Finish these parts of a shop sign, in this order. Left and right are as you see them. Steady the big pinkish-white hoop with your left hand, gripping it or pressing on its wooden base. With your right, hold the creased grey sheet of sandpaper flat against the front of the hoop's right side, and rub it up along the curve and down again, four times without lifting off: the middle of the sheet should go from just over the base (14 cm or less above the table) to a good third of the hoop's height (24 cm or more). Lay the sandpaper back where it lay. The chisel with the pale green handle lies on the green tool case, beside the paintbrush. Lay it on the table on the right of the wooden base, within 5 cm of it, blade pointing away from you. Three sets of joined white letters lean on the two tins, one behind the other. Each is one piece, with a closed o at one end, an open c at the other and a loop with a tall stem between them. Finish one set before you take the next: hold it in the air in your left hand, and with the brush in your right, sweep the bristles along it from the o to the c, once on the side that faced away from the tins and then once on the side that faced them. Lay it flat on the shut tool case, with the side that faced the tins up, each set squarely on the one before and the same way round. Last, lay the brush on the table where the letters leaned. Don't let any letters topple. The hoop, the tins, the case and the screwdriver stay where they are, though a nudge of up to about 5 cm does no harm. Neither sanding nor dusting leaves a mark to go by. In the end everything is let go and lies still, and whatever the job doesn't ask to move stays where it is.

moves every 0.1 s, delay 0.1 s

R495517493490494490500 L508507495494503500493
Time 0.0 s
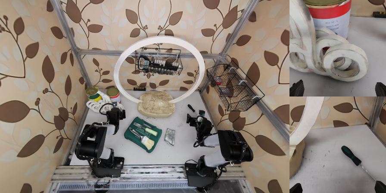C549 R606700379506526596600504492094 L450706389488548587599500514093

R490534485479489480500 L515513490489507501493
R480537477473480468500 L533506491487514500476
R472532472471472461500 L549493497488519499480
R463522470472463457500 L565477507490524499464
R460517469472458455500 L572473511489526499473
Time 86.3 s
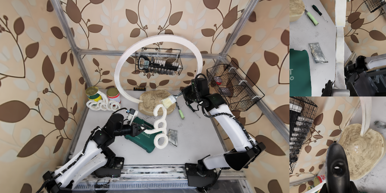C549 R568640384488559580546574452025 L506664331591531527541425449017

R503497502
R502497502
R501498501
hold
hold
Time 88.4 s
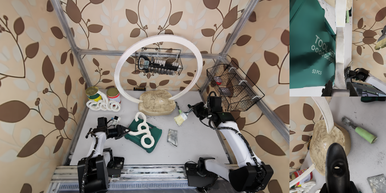C549 R589671369479571567551567446025 L480699341589534530532406510017

R477555492490484509490 L499506495497501491490
R477558492489484509490 L501506493498500493490
R478560491488484509490 L502505493498500495490
R479559490488485509490 L503504492497500496490
R481556489487487509490 L503503492496500496490
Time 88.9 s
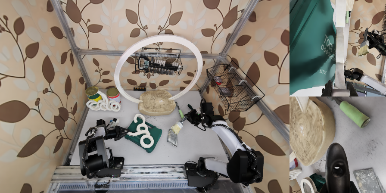C549 R583695367464579550555561443025 L479701342591529530527404509017

R482554486486489509490 L503503492496500496490
R485541486489491508490 L503503492496500497490
R488530486491493507490 L502502492495500497490
R490515488495495506490 L502502492495500497490
R491508489496496505490 L502502492495500497490
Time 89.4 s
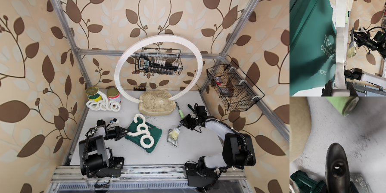C549 R580710365458583537558556441024 L479701342591528530526404509017

R492506488496497505490 L502502493495500498490
R492506487495497505490 L502501493495500498490
R492507487495498505490 L502501495496500498490
R493507487495498504490 L501500496497500499490
R494507488495498504490
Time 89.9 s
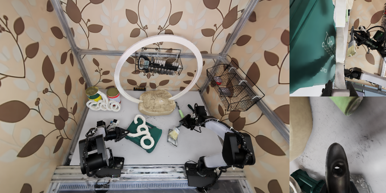C549 R580711365456582536557557441024 L480702340592527529525404511017

R496504491496499503490
R497502494497499502490
R499502496
R500501497
hold
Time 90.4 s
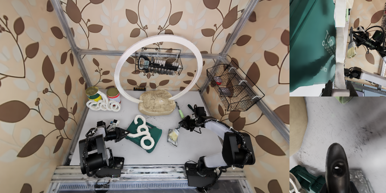C549 R578712363453582533557557440024 L480702340592527529525404511017

hold
hold
hold
hold
hold
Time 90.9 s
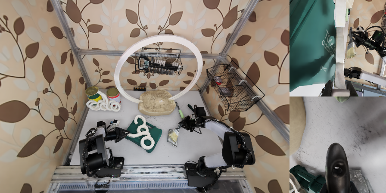C549 R578712362453582533557556440024 L480702339592527529525404512017

L499502502498499501490
L498505503497499502490
L498511503494498506490
L497517502491497510490
L496521502490497518514
L494525502489497524500
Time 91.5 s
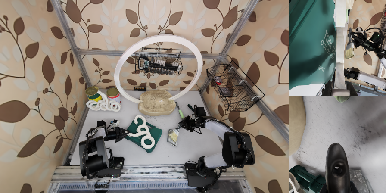C549 R578712362453582533557556440024 L480701340591528529525404515017

L493526501490497529517
L494519502494498529506
L495512502497501528517
L495507500498504527515
L490505495498506523513
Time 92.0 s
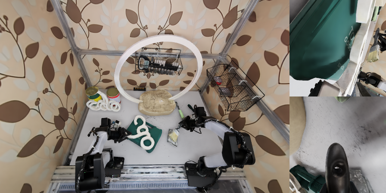C549 R578712362453582533557556440024 L480707337577561521556421524048

L485503491500508520506
L476499492499504516500
L469494496500501513500
L461486511497492511500
L459480521495488510500
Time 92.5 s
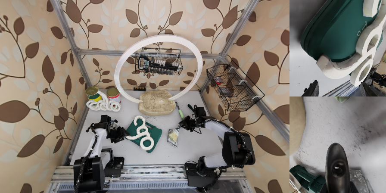C549 R578712362453582533557556440024 L472704335565573518567433531054

L459475536491484509500
L460472547489482509500
L460471556487479509505
L459471561486476509505
L459472563487473508505
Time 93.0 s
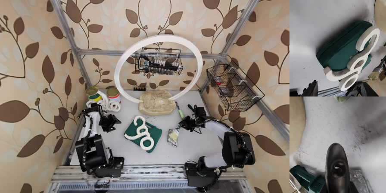C549 R578712362453582533557556440024 L456691354555581520561444557058

L458474564487471508500
L457477564487470507500
L456478565488468507500
L455482565489467506500
L454485565490466506500
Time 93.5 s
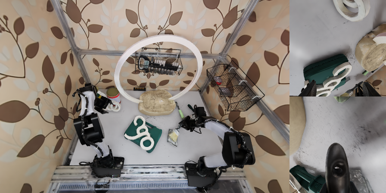C549 R578712362453582533557556440024 L442680379543587525542456579060

L456493562491468506500
L458500560491469506500
L464509551492474506500
L468514545493478505500
L477515532495484505500
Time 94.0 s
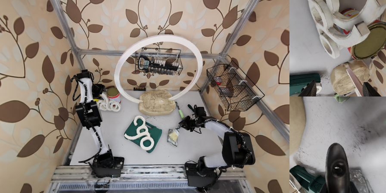C549 R578712362453582533557556440024 L426677405529591530510466593060

L483513524496489504500
L489509514498493504500
L492506510500496504500
L494506507500498504500
L494506507500499504500
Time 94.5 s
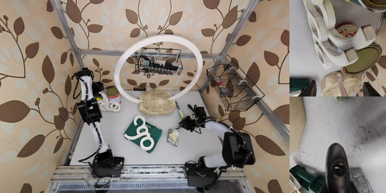C549 R578712362453582533557556440024 L423679409526592529502470595060

L494506507501499504500
L494505508501499504500
L495505508501500503500
L497505507
L498503506
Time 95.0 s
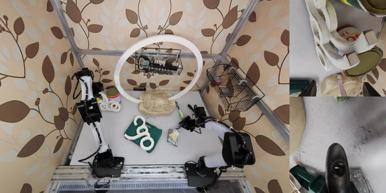C549 R578712362453582533557556440024 L421681409523593528501471596060

L499500504
L499497502
L500497501
hold
hold
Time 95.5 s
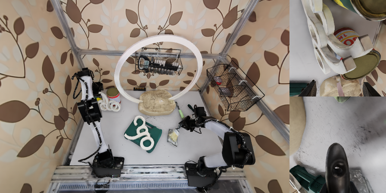C549 R578712362453582533557556440024 L421681410522593529502470595060

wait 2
L501502502501500500500
L502504505502500501500
L504511508
L506516509502500501500
L507519509
L507519508
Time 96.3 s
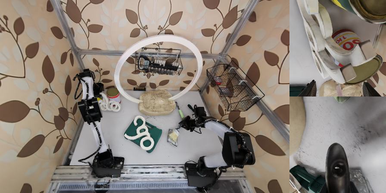C549 R578712362453582533557556440024 L422687413523593528503470595060

L506514507
L505509506503499501500
L503500501503500501500
L502495496
L500494486500500501500
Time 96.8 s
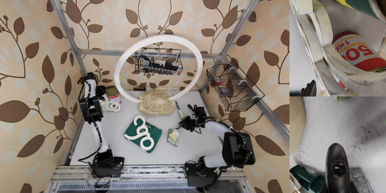C549 R578712362453582533557556440024 L424694414523593528503471596060

L499490478499500502500
L496485473498499504495
L495483470497499505495
L492484469496498508490
L490487467493497510492
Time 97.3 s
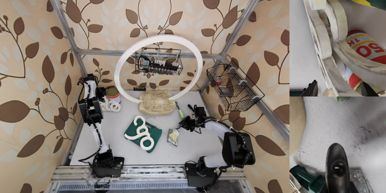C549 R578712362453582533557556440024 L424693407520595525503474597053

L488490468491497512489
L488491470490496514492
L491493473490497513491
L493493476490497512494
L497493482493498509495
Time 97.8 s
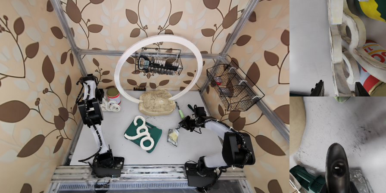C549 R578712362453582533557556440024 L420692401508598516503484599038

L499491488496499506500
L499490491498499504500
L499490493
L500491493
L501492494
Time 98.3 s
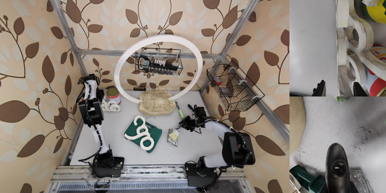C549 R578712362453582533557556440024 L419692398502599511503489599035

L501492495
L501492496
L501493498
L500495499
hold
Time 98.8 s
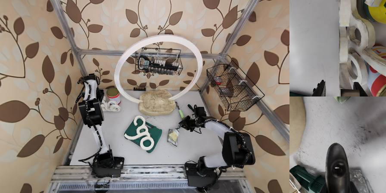C549 R578712362453582533557556440024 L420690397501599511502489599035

hold
L500502501
L500502501
L500502501
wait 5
L500501501500500500465
L500502501500500500465
L500502501500500500484
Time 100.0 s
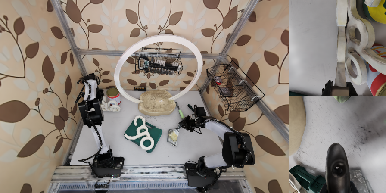C549 R578712362453582533557556440024 L420690397501599511502489599017

L500502500500500500483
L500502500500500500483
L502498496499501498490
L504494491499501497490
L510483486502500493490
L517472482506499489490
L530459474512500484490
L538450469517500480490
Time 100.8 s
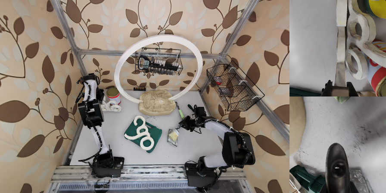C549 R578712362453582533557556440024 L424685394507599514502486599017

L547449464521503478490
L553452464524505477490
L558461464525511480490
L560465466527515482490
L560471470528520487490
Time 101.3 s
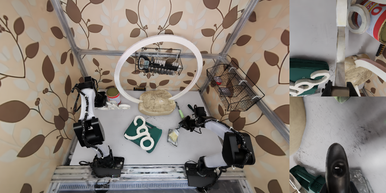C549 R578712362453582533557556440024 L440671377527590534502464593017

L561475472529525491490
L558479475530528495490
L554483477530529497490
L549485479530529499490
L547486481531529500490
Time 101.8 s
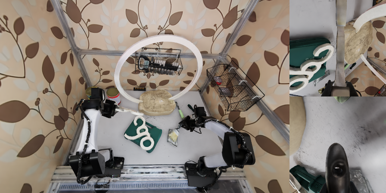C549 R578712362453582533557556440024 L465665361546574548526436572017

L544486483531529501490
L543486483532530502490
L541485484533529501490
L540485484534529501490
L539484485535528500490
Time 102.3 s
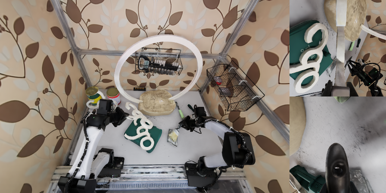C549 R578712362453582533557556440024 L481666349562562548550421537017

L538482486536528500490
L536481487537527498490
L535480486537526497490
L535481485537526495490
L535481483536526494490
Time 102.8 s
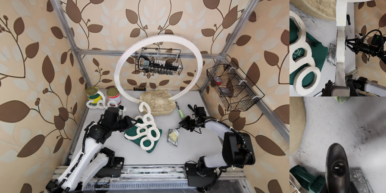C549 R578712362453582533557556440024 L495666339578548540556418490017

L531483484533523493490
L528485484529521493490
L522485490524516493490
L517484494519511493490
L511482500516507492490
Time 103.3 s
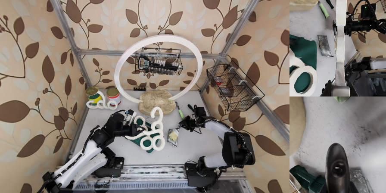C549 R578712362453582533557556440024 L504669331587541528549423460017

L508481502513504492490
L506481504511503493490
L505480503510503493490
L505481503510503493490
L506481502510503493490
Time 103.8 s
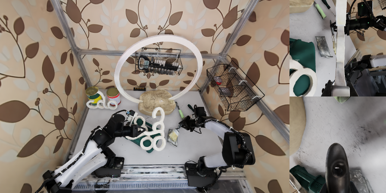C549 R578712362453582533557556440024 L505669331588539527547424456017

L505482502509503494490
L504486501506502495490
L503490501504501496490
L502494501502500498490
L501497500
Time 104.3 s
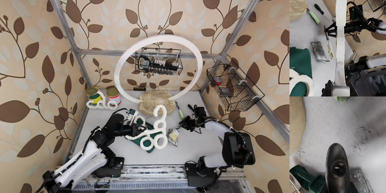C549 R578712362453582533557556440024 L506664331590532528542425449017

hold
hold
hold
hold
hold
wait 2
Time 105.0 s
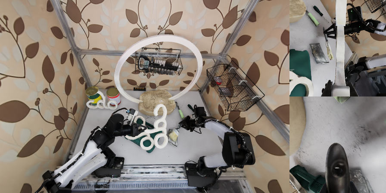C549 R578712362453582533557556440024 L506664331590532529542426449017

hold
hold
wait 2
R490497501500501502507
R480494501499501503500
R457490497498499506500
